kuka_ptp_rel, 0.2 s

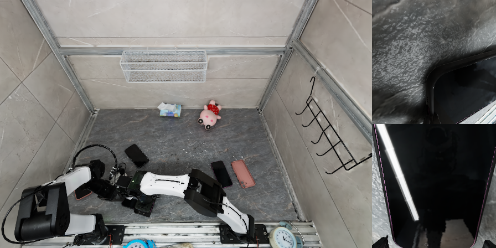R joints 74 128 101 -64 0 -1, 119 105 30, -1 -1 -100, 96 -26 -1, 78. L joints 8 80 33 -56 29 27, 145 245 19, -14 -50 -85, -23 -82 52, 2. Camera -117 -57 888, 64 -1 -77, -1 -100 0

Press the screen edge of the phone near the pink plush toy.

R: GRIP(78.6)
L: PTP_REL {A1 0.78, A2 -1.28, A3 1.37, A4 -3.35, A5 -0.28, A6 0.93}
L: GRIP(0.0)
